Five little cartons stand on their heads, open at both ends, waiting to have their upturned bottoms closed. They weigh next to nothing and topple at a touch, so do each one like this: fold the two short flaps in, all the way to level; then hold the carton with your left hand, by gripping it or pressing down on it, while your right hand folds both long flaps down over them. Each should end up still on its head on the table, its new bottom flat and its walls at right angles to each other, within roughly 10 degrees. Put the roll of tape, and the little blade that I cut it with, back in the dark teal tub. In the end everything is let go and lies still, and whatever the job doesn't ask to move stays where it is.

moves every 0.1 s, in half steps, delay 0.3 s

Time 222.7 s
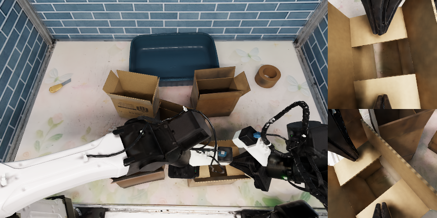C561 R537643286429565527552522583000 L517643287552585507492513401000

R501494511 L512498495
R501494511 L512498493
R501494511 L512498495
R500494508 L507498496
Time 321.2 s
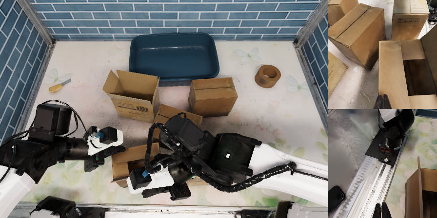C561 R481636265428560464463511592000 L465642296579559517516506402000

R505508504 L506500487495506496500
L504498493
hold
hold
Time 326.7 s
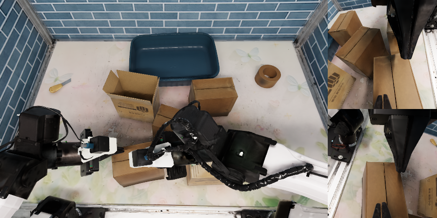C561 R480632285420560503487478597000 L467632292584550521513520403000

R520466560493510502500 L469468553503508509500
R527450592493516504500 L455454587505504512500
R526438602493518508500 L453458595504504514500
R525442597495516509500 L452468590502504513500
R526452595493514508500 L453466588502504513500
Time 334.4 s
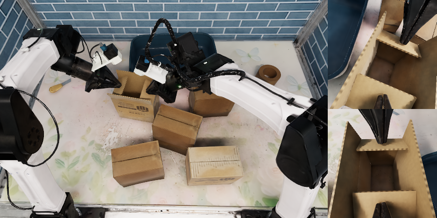C561 R480642343427567515522503597000 L459640349576565498514480403000

R491510503 L504518501497502503500
R493508504 L504516501
R494504505 L502514501
R496502505 L502508501
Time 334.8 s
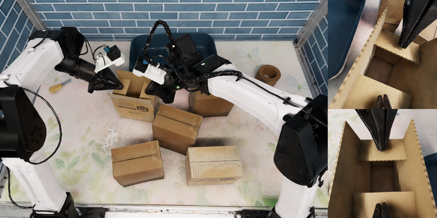C561 R479643343427567515522503597000 L459642349576565496514477404000

R496502505 L502508501
R497502503 L502508501
R497502503 L502508501
L502508501
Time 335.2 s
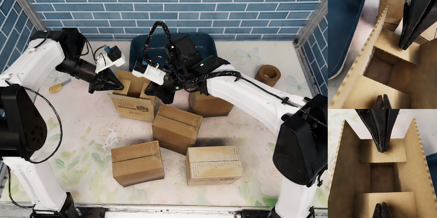C561 R479643343427567515522502597000 L460643349576565495514477404000

L501508502
L501508502
L499508502
L499508502
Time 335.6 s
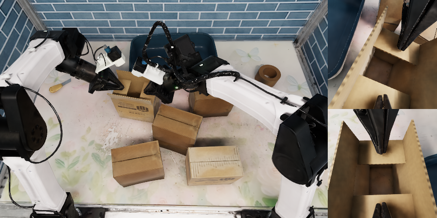C561 R478643344427566516522502597000 L460643349576565495514477404000

R502502499 L499508502
R509462490503498503500 L499464489514502502500
R515424484511498505500 L497420476527504502500
R520410489515498505500 L491408474532510503514
R526396497518498501500 L483396478537514503508
R527398506521498500500 L477400485535518502509
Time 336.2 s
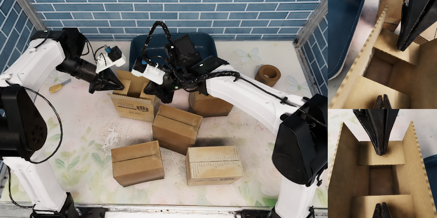C561 R478643344427566516522502597000 L460643349575566495513478403000

R529406515520498496500 L474408488533518501500
R527426523521500498500 L475426486530518503509
R525438535523500501500 L473446486527516506507
R522454544524500503500 L473458486527516506510
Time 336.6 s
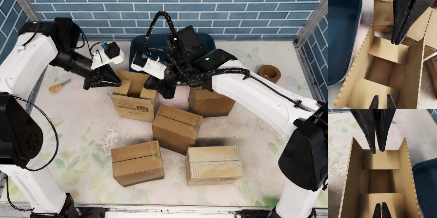C561 R479634344426565519521496598000 L459633347573569499506492401010

R518456551526500504500 L474458490529516507506
R512462570528500504500 L471458471532518512515
R510472591530502505500 L468458453533520514512
R510482591526502504500 L472458441531518515507
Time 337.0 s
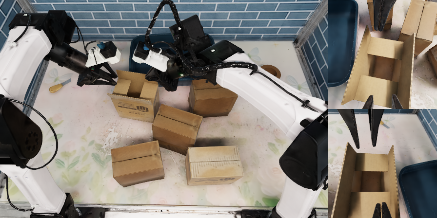C561 R481627348426563524521487597000 L457630346569572499496503400023

R512492570521502500500 L478458449533518514511
R510494551517502499500 L482466461535518515511
R503504526509502498500 L496496486529512509505
R500512515503502497500 L505518506522506502500
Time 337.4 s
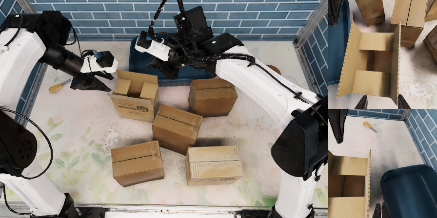C561 R482628360426560531522478595000 L453628341563578502485514402040

R498520506497502495500 L511526518518502497500
R499524504495502494500 L510520524516498494500
R499516502 L506500521517498493500
R499512498497500497500 L505496512512498493493
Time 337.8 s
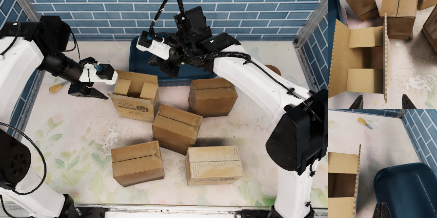C561 R483631363427561532523477595000 L453633338559581503479519404045

R499510496495498496500 L506494502506498493493
R500512494495498496500 L507498496502498494500
R500516494493500496500 L507496492502498494500
R498510493495500496500 L506496493500496494500
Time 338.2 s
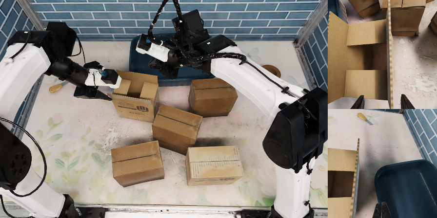C561 R482633363428562532523478595000 L454637340559581505478522405041

R498508493 L504498493500496494500
R500510494495498496500 L504496493500496494500
R502512494495500496500 L504494493500498494500
R502510494494500498500 L504488495502498494500
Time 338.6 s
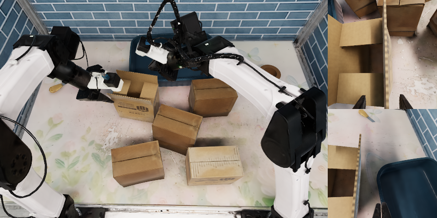C561 R482636362429564530522479595000 L455640339559581504478520405039

R501504496 L502484499504496495500
R501502496 L502484499504496495500
R501502496 L502484499502496494500
R501502496 L502480499504496495500
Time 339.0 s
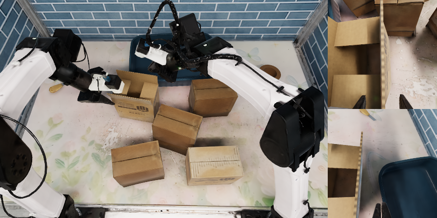C561 R482637362430565529522480596000 L455642339559581503478519404039

R501500496 L501480498504498495500
R501502496 L501482498504498495500
L503482497504498495500
L506484495504500495500
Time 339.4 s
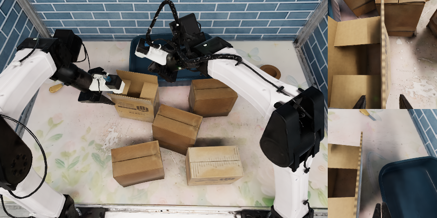C561 R482637362430565529522481596000 L455642339559581503478519404039

L504490499
L502496501
hold
hold
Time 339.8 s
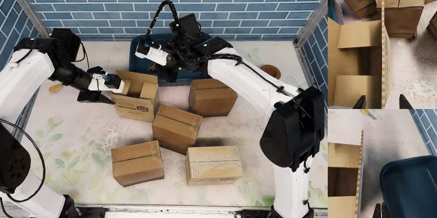C561 R482637362430565529522481596000 L455640338560580504479521404039

hold
hold
hold
hold
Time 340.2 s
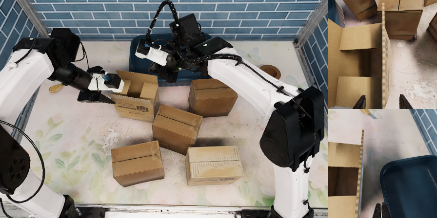C561 R482638361430566528522482596000 L456639338561579504479521405039

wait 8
L499502502498500499461
L501502502498500499461
R499498498498498499500 L501502502498500499484
R498500493498496501500
R496500472486490504500
R493504452476482510500
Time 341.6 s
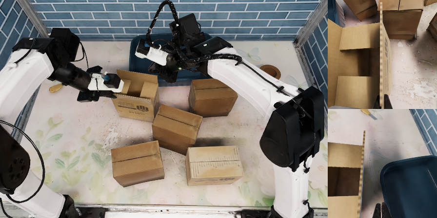C561 R482637361430565528522482596000 L456639338561579505479521405001

R491504439472478510500
R492504435469478512500
R494506438468480509500
R495510440469482507500
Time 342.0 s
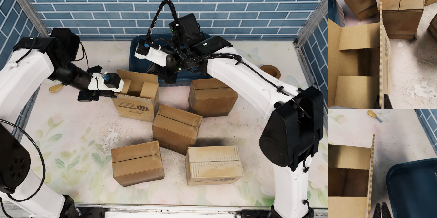C561 R480637357426564519516490598000 L456639339561579504479521404001

R496524457475488501500
R500538473480492496500
R503556484483496493500
R505566489484498491500
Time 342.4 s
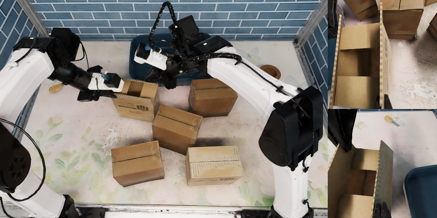C561 R479637351422563507509501600000 L456639339561579504479521404001

R507556492486498492500
R509544490489498495500
R508506488497500497500
R508476488502500501500
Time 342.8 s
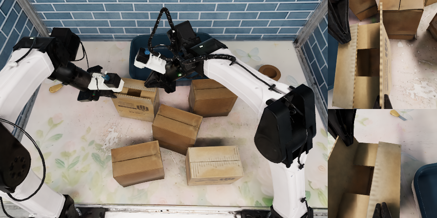C561 R478643350423564501507508599000 L456639339561579504479521404001

R508462486504500501500
R512434481509500505500 L500500500500500500536
R514406475515498506500 L500500500500500500536
R513410477515498506500 L500500500502500501523
R516412467510496507500
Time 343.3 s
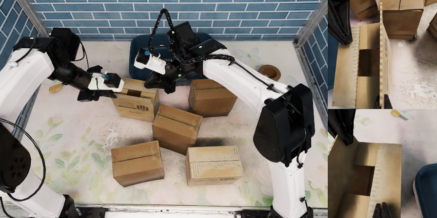C561 R478643349423563501507508599000 L456640339561579504479521404007

R518424460505494504500 L498496499
R514436452505494506500 L499496498
R510438447507494506500 L499496498
R496446430507494506500 L497474480
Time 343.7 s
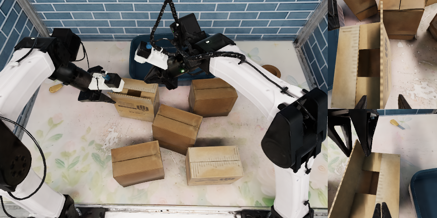C561 R479633347421561503507504600000 L456640339561579504479520404036

R483458418507496506500 L496452463506502502500
R474472413505496506500 L485428460497498503500
R473478421505498506500 L474412463486496504500
R482478449507502504500 L470426474482494503500
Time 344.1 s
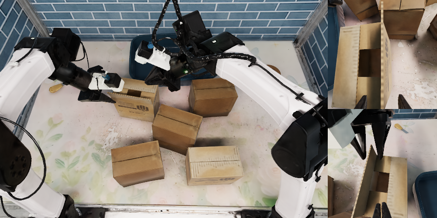C561 R480628340420560502505503600000 L456639339561579504479521404036

R489478466508504502500 L477464499477488506500
R492480471508504502500 L489508517472482508500
R491482466506504502500 L498524541474476511500
R489484459506502502500 L497522553478472512500
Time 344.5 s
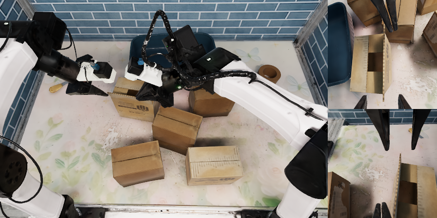C561 R474627328419559497500505600000 L453625336561579507481523404036

R488482469506502502500 L502516563483472514500
R489482480508502502500 L507516569486472512500
R493484489508502502500 L510522572486474512500
R494486492508502502500 L510524572486474512500
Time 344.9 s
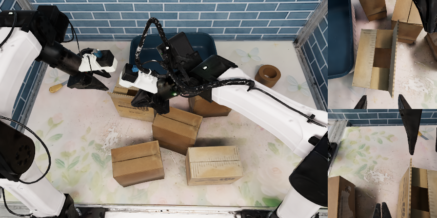C561 R471627321419559496499506600000 L453626345559581506492512401036

R488504498506502500500 L521534563490472512485
R481522507 L532542547495470511485
R486522511 L527534529497476510492
R492532512501502496500 L523536515500480508478
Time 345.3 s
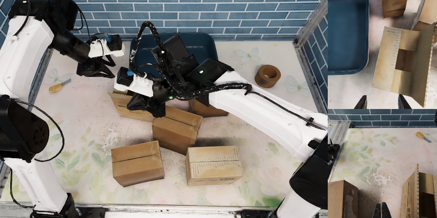C561 R469626320419558495498505600000 L456628355556582508501509400033

R499534510500502494500 L515526506502482507478
R503532509500502494500 L511528499502486507493
R503526509 L510512501507488506500
R506520508 L509498505511490505500
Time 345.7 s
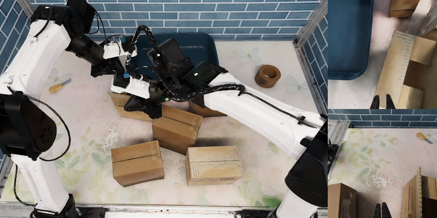C561 R467629320419558495497505600000 L462635357553584508510503401003

R505520510501502496500 L503496505508494507500
R507524511 L496498505505496506500
R507528512500502494500 L495504503502498507500
R507528511 L494510498500500506500
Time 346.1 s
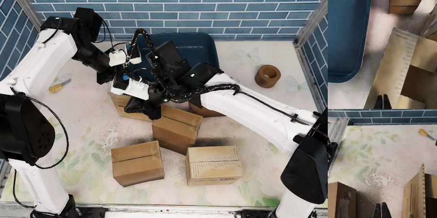C561 R466632321420559494497506600000 L464640355552585508514501401000

R507526511 L495514496498500508500
R509520511501502496500 L495516496496502507500
R510516509 L495514496496500507500
R510514509 L496514499498500506500
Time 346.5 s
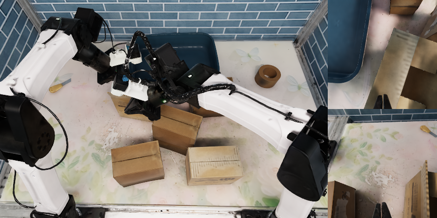C561 R466635321421560493498508600000 L464640355552585508514501401000

R508512509 L496512501498500506500
R508510507 L496514501498500506500
R508510507 L496512501498500506500
R508510507 L496512501498500506500
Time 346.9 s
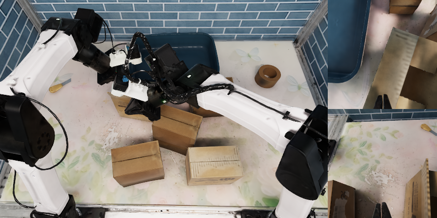C561 R466636321421561493498509600000 L464640355551585507514500401000

R507510506 L496512501498500506500
R505508504 L498512501
R502504501 L498510499
L500508500
hold
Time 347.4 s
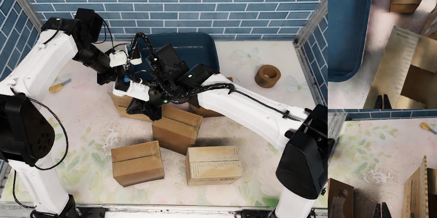C561 R467636322421561494498508600000 L463641355550586508514500401000

hold
R500496500
R498496499
R498496499
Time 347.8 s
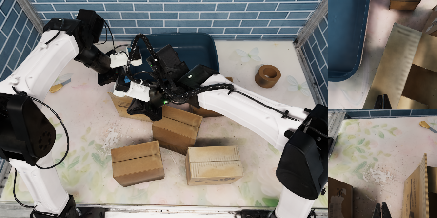C561 R467637322422562494499508600000 L463642355549587507514500401000

R498496499
R498496499
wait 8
L499506502
L499512502498500501500
L499512502
L499514502
L499516502496500501500
L499522502
L500500500500500500500
hold
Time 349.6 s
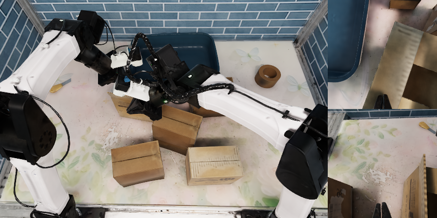C561 R467637322421561494499507600000 L463643355549587506514499401000

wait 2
R512500529513512498500 L498518493496500501500
R525498557525522495500 L496534486491500502500
R532500581534532491500 L494534484491500502500
R537500592539536489500 L494532479491500503500
R533496585539536489500 L492532477488500505500
R532500576535534487500 L492532472486500506500
R524514547520522489500 L492532472486500506500
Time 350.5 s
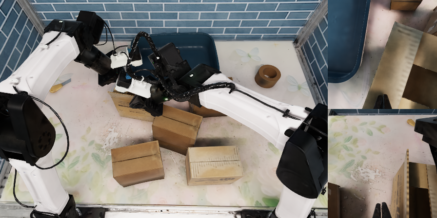C561 R469638331424564510509496599000 L463643356550586508514501401000

R516526524506510493500 L492532472486500506500
R511548512498504493500 L492532472484500506500
R512574508493502489500 L492532472484500506500
R512574508493502489500 L492532472484500506500
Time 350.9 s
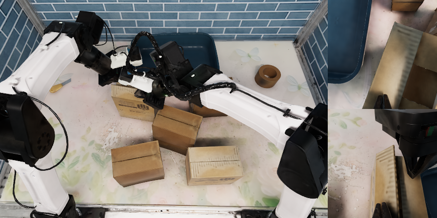C561 R472639338429566524519485597000 L464643356551586509514502401000

R513570504491502489500 L492532472484500506500
R513510500501502498500 L494500479493500504500
R511460497507502504500 L494470486501500502500
R514432494512502508500 L494446484508500502500
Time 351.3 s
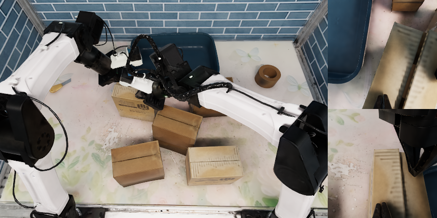C561 R472643340430567524520486597000 L464643356551586509514502401000

R517402491517502513500 L494422484515500500500
R515412492517502511500 L496424493517500499500
R512440495512502508500 L495430496517500499500
R509478498505502504500 L496446499515500500500
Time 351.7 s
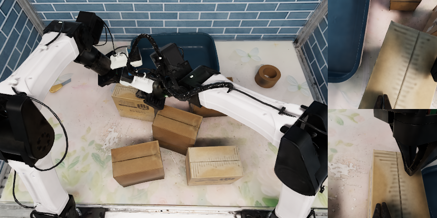C561 R472640340430566525520484597000 L463643355550586507514500401000

R506498500 L497460497513500500500
R506498500 L496464499511500499500
R506498500 L496464499513500500500
R506498500 L496468499511500499500
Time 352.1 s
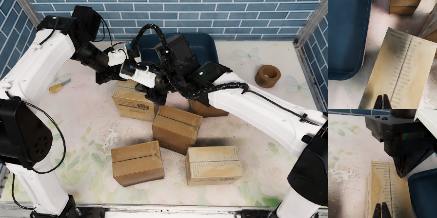C561 R473631339427562529521480596000 L463638354550586510514503401000

R506496500 L498476501508500500500
R504490501 L499490502
R501486502
R499488502 L499504502
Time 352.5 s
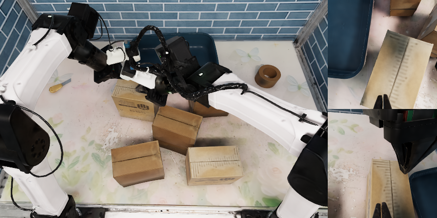C561 R474632339427562529521481596000 L463634353551585513514507401000

R498494501 L499504502
L499504502
L501504502
L501504502
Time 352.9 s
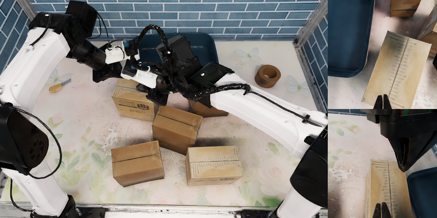C561 R474631339427561530522479595000 L463633353550585514514508401000

L500504500
L500506500
L500506500
L500506500
L500506500
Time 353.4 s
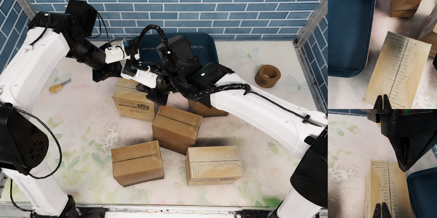C561 R474631339427561530522479595000 L463633353550585514514508401000

L500506500
L500506500
L500506500
L500506500
L500506500
L447504503496490513514
L392500505492482527509
L355494517494476534514
L337490529497470537507
R501504498 L341500530500472535514
R501504498 L349510530500474535509
R500504500 L353526531500474534513
